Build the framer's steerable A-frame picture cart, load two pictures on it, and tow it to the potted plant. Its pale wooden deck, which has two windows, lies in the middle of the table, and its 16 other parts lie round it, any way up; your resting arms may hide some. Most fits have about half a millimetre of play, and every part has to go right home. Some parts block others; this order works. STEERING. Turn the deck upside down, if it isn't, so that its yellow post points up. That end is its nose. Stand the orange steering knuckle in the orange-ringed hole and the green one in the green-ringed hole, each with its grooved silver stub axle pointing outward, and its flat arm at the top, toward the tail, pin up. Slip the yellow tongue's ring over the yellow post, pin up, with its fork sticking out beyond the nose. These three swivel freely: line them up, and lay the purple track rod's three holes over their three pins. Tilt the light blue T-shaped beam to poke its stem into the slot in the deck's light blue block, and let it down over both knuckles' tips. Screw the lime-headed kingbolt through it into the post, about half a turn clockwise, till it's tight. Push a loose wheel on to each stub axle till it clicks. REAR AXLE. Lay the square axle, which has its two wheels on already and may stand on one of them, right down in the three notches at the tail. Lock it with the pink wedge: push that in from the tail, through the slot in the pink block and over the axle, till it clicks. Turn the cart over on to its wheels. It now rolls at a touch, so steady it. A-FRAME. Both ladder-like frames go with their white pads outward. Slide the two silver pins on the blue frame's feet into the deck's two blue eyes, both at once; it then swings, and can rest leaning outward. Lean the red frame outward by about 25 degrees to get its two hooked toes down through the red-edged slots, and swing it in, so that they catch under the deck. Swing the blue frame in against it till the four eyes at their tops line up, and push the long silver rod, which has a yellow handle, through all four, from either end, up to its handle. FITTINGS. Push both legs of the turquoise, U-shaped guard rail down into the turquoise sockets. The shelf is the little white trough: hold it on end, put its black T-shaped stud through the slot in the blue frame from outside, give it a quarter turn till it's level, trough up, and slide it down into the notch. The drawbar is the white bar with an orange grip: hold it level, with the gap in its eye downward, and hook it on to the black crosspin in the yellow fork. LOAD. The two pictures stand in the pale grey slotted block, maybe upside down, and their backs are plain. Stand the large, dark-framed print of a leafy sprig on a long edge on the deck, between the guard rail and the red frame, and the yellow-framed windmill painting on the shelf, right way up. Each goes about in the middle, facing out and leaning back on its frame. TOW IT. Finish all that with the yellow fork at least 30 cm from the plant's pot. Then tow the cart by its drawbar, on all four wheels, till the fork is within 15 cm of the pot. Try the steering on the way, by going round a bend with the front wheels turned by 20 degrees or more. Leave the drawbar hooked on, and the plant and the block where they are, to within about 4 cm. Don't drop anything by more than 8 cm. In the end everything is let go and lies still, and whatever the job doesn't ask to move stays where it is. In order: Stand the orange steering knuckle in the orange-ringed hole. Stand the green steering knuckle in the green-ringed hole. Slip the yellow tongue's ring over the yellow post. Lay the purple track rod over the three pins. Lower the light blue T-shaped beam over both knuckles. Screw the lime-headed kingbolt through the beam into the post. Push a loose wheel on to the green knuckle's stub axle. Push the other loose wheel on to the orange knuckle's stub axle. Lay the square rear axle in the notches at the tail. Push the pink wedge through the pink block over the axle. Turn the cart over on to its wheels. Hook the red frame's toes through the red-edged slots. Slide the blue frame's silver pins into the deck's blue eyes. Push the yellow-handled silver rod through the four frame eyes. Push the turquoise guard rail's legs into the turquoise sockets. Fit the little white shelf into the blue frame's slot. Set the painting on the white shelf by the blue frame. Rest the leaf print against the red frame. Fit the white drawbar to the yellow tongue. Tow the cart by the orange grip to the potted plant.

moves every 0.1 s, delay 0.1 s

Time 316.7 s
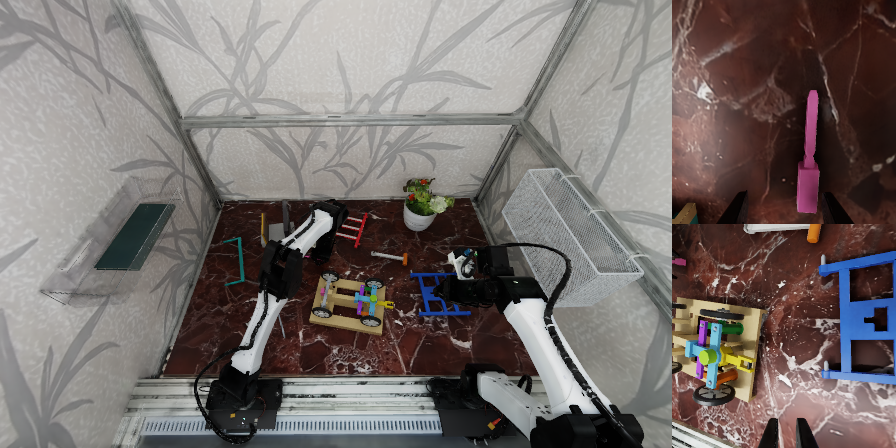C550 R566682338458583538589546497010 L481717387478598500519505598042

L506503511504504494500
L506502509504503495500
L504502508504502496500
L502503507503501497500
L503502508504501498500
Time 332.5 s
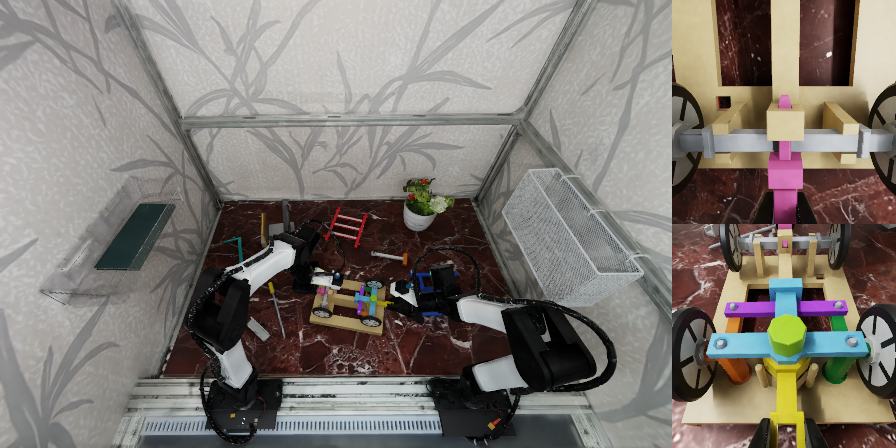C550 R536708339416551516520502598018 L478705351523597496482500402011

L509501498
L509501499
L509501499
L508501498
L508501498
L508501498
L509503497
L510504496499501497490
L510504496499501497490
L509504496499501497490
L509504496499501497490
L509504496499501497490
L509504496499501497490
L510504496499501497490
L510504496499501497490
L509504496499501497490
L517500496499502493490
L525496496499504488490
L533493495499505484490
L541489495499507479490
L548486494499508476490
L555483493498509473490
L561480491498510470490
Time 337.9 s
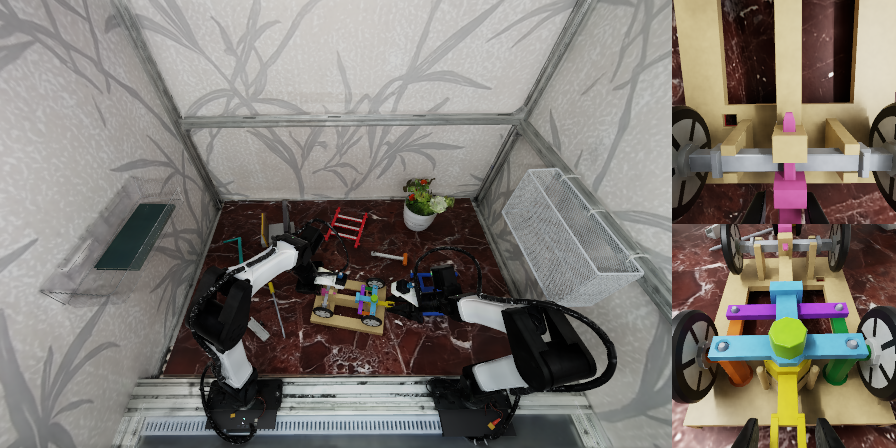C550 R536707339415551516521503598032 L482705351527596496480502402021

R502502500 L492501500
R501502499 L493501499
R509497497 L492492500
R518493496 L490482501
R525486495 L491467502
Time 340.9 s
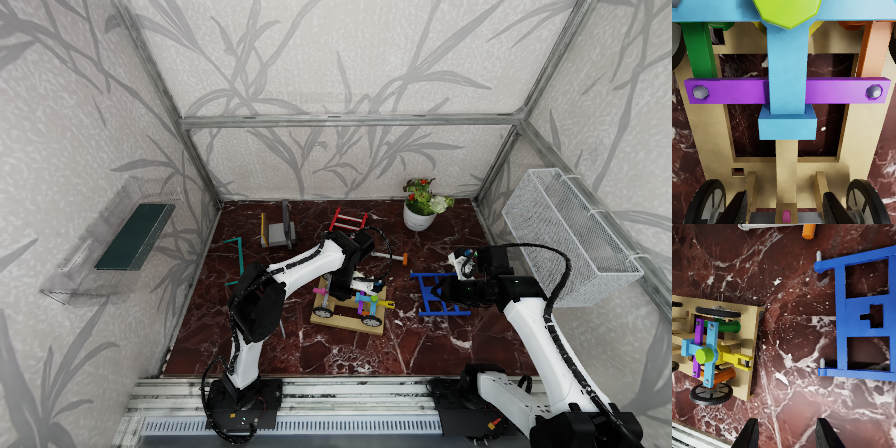C550 R567682338459584536589545496033 L500702347500600500482500402043

hold
hold
hold
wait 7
L500510499
L500518499
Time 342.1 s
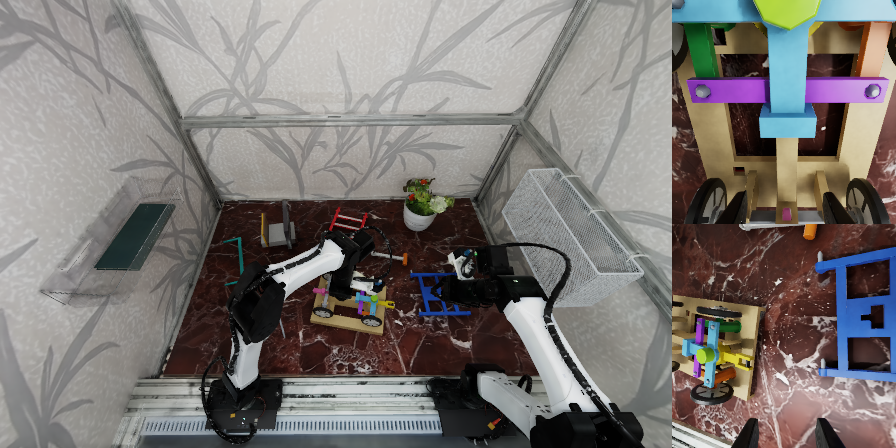C550 R567682338459584536589545496033 L500701347500600501482501402043

L500517499
L502516502
L504515504
L504517504
L503516503
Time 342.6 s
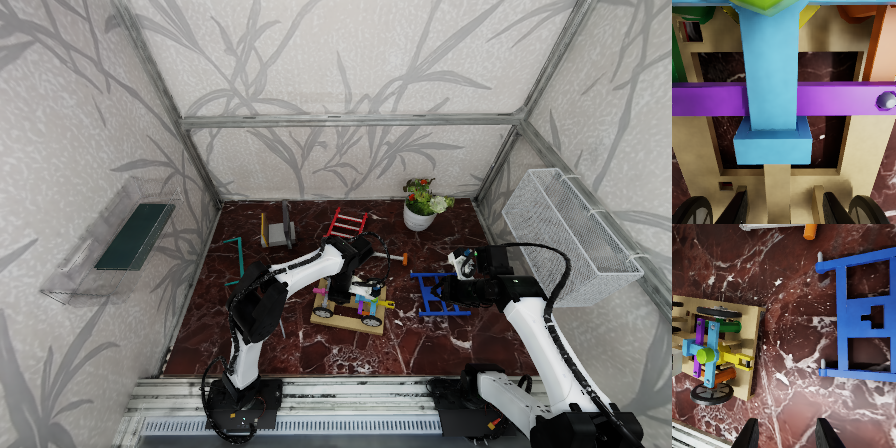C550 R567682338459584537589545496033 L499707346499600500482500402044

L503514503
L502514503
L502515502
L502516502
L501517501498500500491
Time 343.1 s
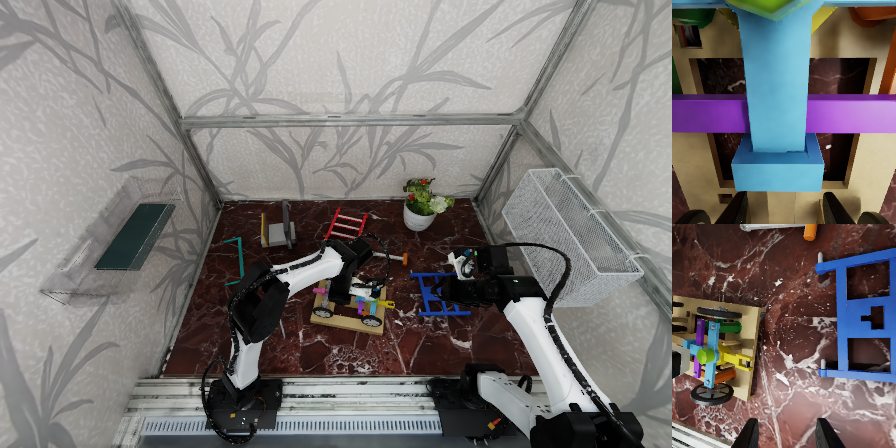C550 R567682338459584537589545497033 L500709347501600502482502402044

L501516502498500501491
L501515501498500501489
L501514501498500501494
L500514500
L499514500497500502500
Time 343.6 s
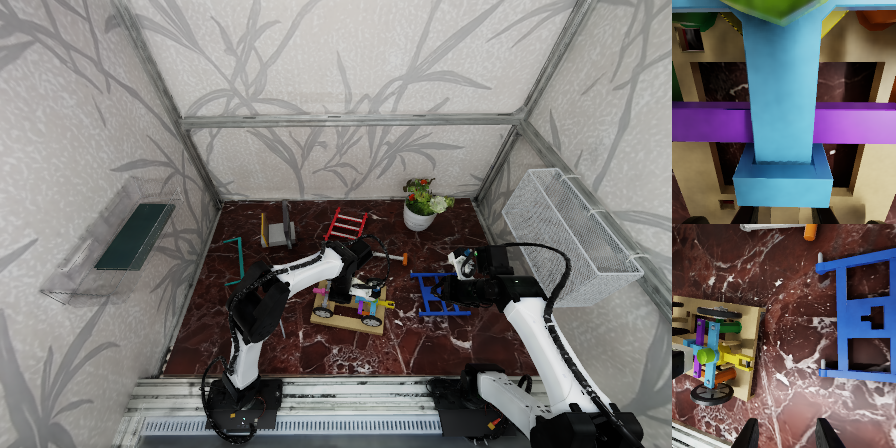C550 R567682338459584537589545497033 L500710347502600503482503402030

L499513500497499502500
L499513500497499502500
L500511500
L501506500
L500504501
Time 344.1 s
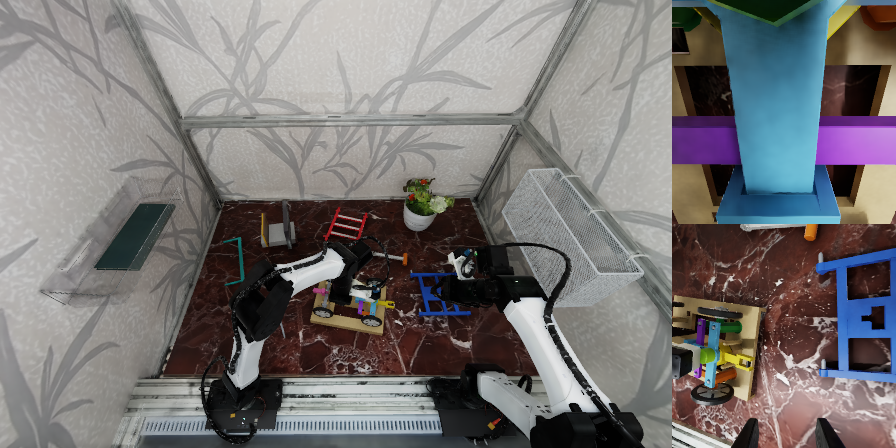C550 R567682338459583537589545497033 L501712347501600500482501402030

L499504501
L498503501
L498503501
L498503501
L498503501
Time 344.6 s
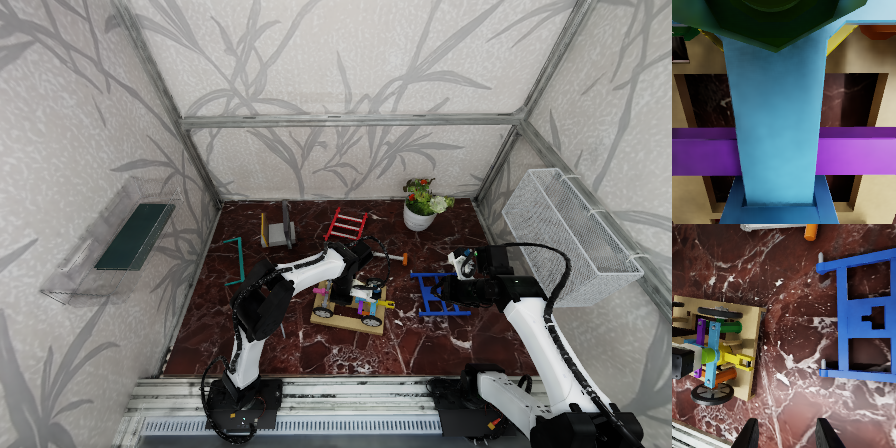C550 R567682338459583537589545497033 L501713347502600499482500402030

L497502501
L497502501
L497502501501500502491
L497502500501500502491
L497502501501500502483
L496502501501500502485
L496502501500500502488
L496503500500500502489
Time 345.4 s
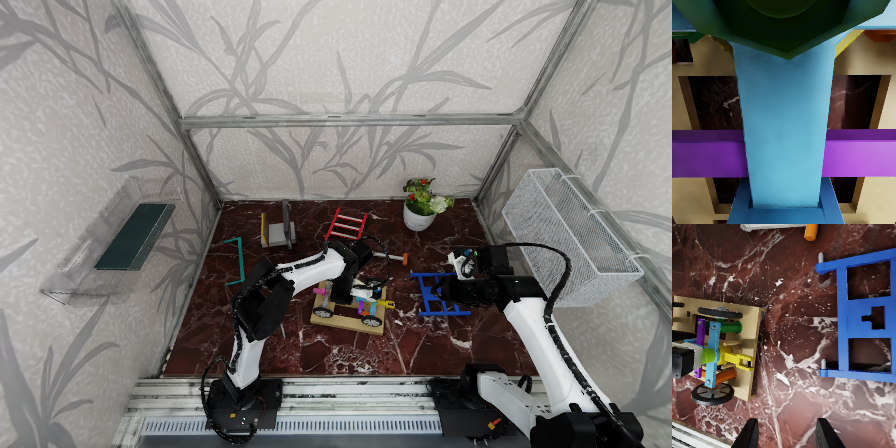C550 R567682338459583537589545497033 L501713347502600500482500402014

L496502500500500502494
L497502499500500502494
L497502499500500502494
L497502499
L496503500
L496502500
L496502500
L496503500
L497502500
L496502499
L497487500500499501490
L497471500500498500490
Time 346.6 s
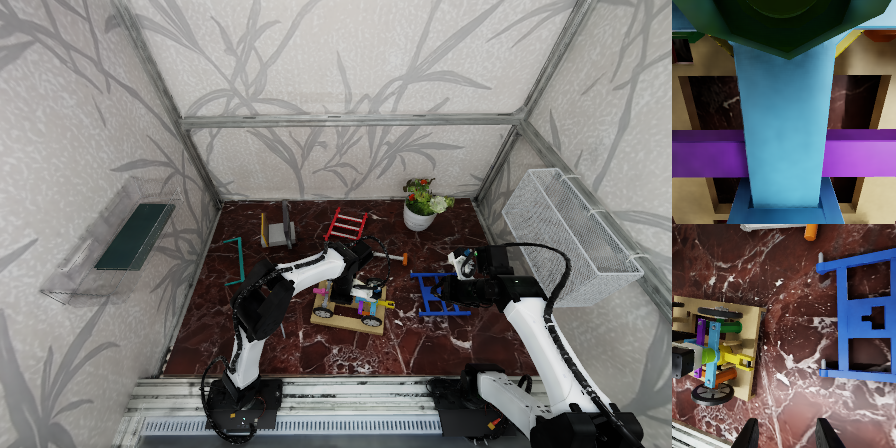C550 R567682338459583537589545497033 L501713347502600500482500402014

L499457505502485493490
L502445510503473484490
L507438516505463475490
L512431521507457468490
L518430520506457463490
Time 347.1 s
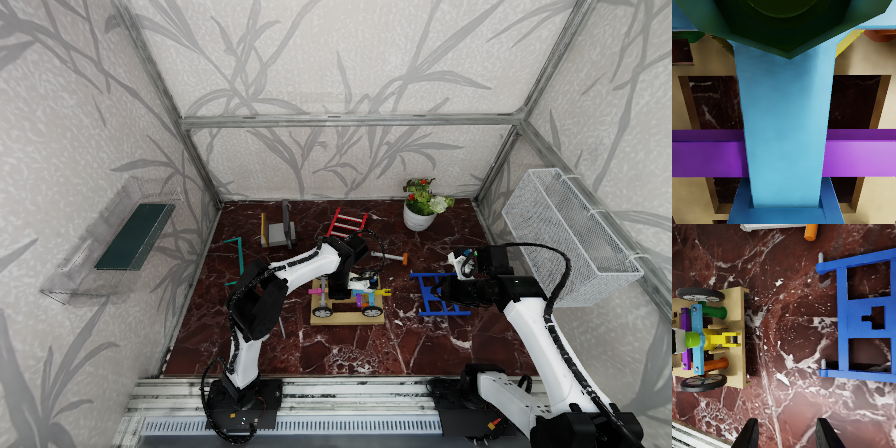C550 R567682338459583537589545497033 L498705350508600501512500401014

L522434519504457460490
L526438521502459458490
L527438524502460456490
R485497518498499512500 L528434527501461454490
R469493537495498523500 L530430530502462452490
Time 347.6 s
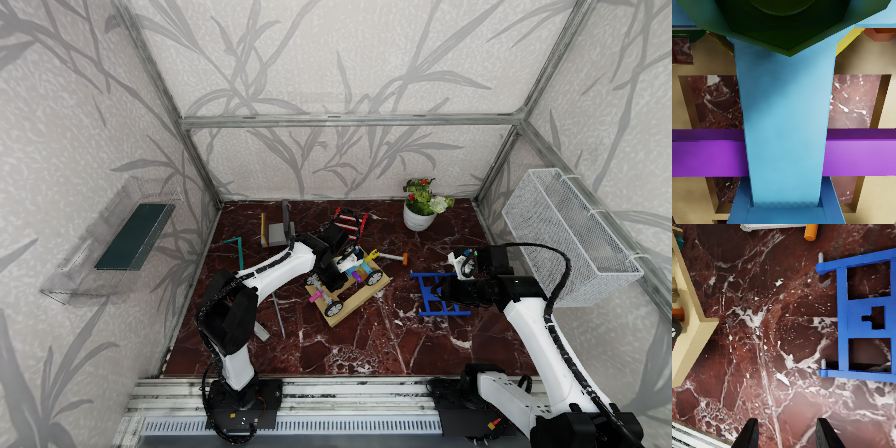C550 R566682339457583537588547497033 L498698353534594509561486422014

R456490553493498533500 L531426532501465450490
R450489559491497537500 L532423534502467448490
R448486558492497539500 L532422535501470446490
R447477558495498541500 L531419535501472444490
R448476558495498541500 L531416536500475443490
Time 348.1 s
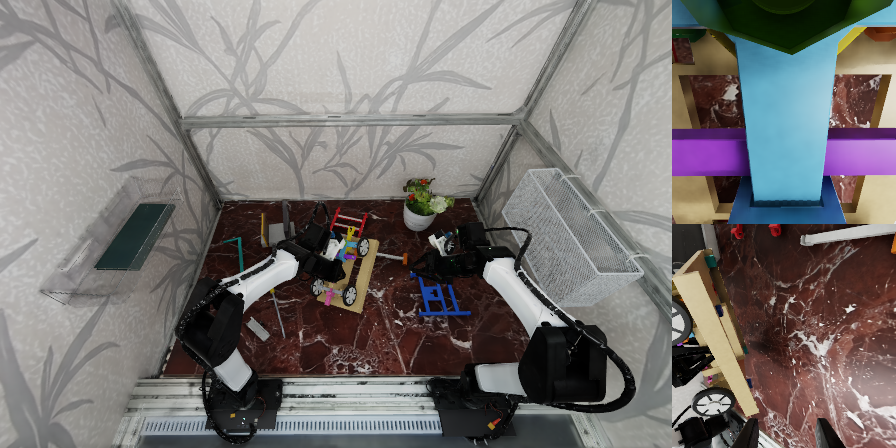C550 R551681358429566526566575490033 L500695358557580520579453461014

R449477556494497541500 L530412537501478443490
R455478551494497537500 L529409537503483443490
R460477547496497534500 L528409536504487444490
R466476541497497530500 L526412533505492447490
R470477539498497528500 L524418530504496449490
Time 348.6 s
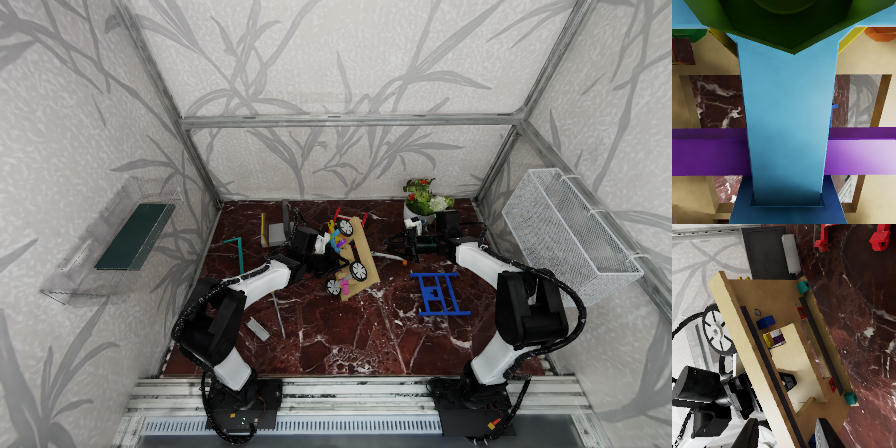C550 R533677380406528521523595480033 L505691368579551533552415507014

R481480527500498519500 L520424527504499452490
R490483515502499512500 L517426524505501454490
R497485506503500506500 L515426522507504456490
R499490504503500504500 L514426519509505457490
R500497503 L511423511516506466490
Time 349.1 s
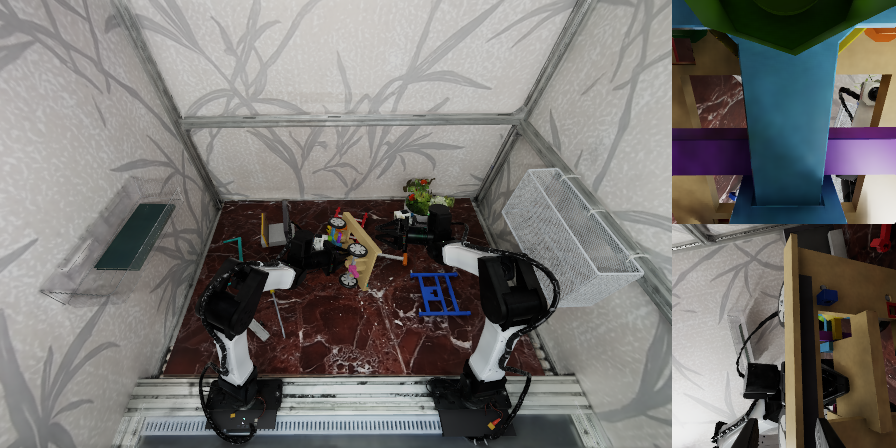C550 R528673386403512520508597479033 L510693378590525535513407534014

L508424504519506475490
R500503502 L506428499521506483490
R500505501 L505431498523506486490
R500506501 L504433499525505488490
R501505500 L504434500525505488490
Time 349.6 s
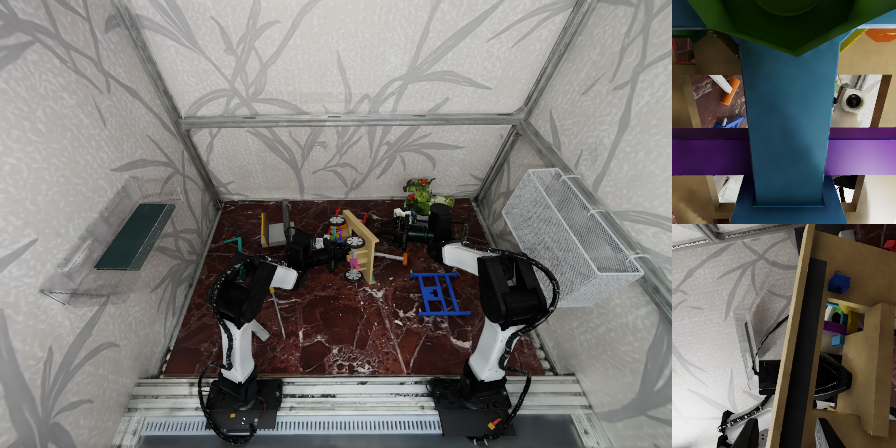C550 R528671387403510520506598481033 L511690378593516534501408539014

R501504500 L503436501525504489490
R501503500 L502440502524502490490
R501503500 L500448502521501492490
R501503500 L499458501518500493490
R501502500 L499471501514499495490
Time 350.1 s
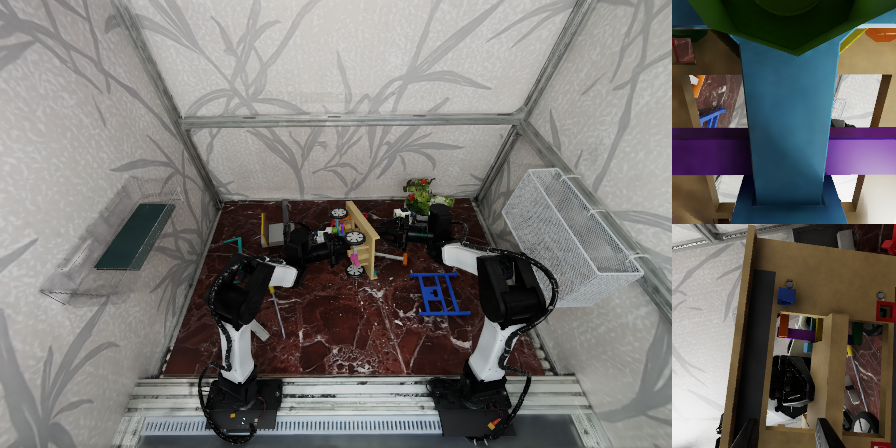C550 R528672387403510520506598481033 L512678379595504531496404526014

R501502500 L499484501509499497490
R501502499 L499494501505498499490
R501502500 L500498501
hold
hold
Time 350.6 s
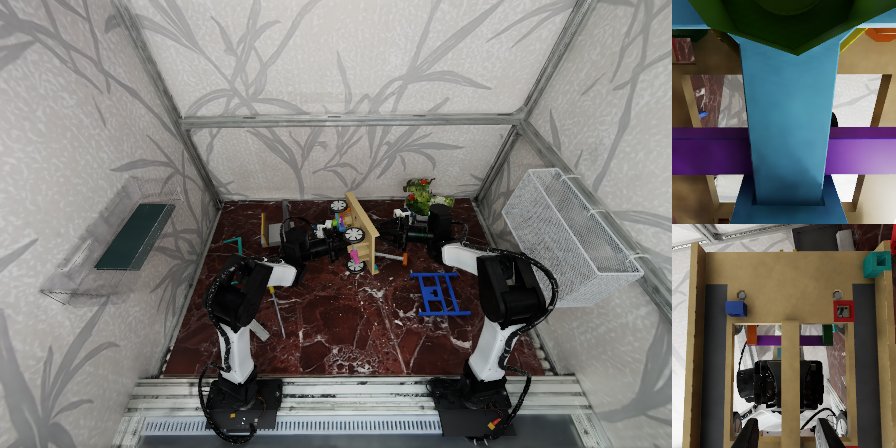C550 R528672387403510520506598480033 L512674379595499531493402518014

hold
hold
hold
hold
L499502500
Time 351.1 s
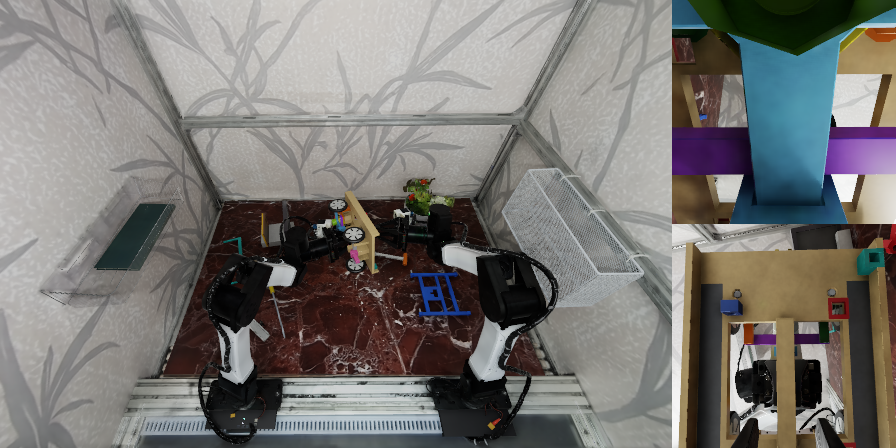C550 R528672387403511520507598480033 L512674379595499533493402518014

L500503499
L500503499
L500503499
R491500502 L499503499
R482501504501500499500 L500503499
R475501507 L500503499
R471497508503500500500 L500503499
R479492510504501501500 L500502499
